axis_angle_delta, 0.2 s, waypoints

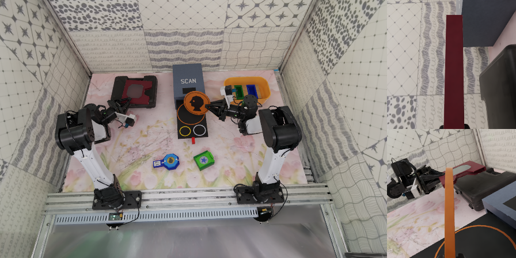R 366 -101 171, 30 95 0, 89 -28 -35, 6. L 434 274 137, 71 -70 -3, 0 3 -100, 13. Camera -187 -10 941, 49 -2 -87, -4 -100 0

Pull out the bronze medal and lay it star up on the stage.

right position: -0.1 0.0 -0.1; rotation: -0.29 -0.96 0.00 25.4; gripper: 0.0
left position: 1.5 3.4 -2.7; rotation: 0.03 0.66 0.75 3.7; gripper: 0.0
